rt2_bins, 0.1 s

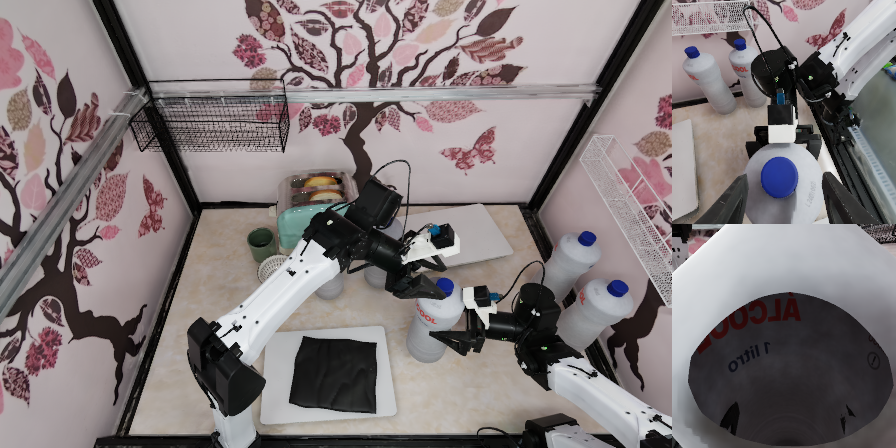R 221 -108 219, 22 97 -10, 97 -23 -3, 77. L 224 -87 356, -19 -85 -49, -98 21 0, 54. Camera -128 87 918, 66 1 -75, -1 -100 -2

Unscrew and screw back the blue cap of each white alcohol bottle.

0 128 128 128 128 128 128 155 127 126 126 128 128 128 109
